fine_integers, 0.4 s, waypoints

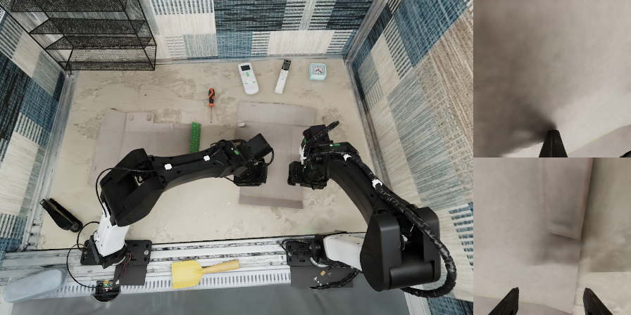R 216 -253 39, 2 12 -99, -10 -99 -12, 57. L 220 -127 16, -6 -42 -91, -8 -90 42, 0. Camera -11 -49 807, 37 0 -93, 1 -100 1
21564,-25299,3901,-30205,1472,-248,5681,21984,-12665,1574,27011,-1216,-579,0

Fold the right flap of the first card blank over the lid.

21046,-25752,1474,-30362,1607,1,5708,21268,-11044,-830,27815,-1070,-1046,0
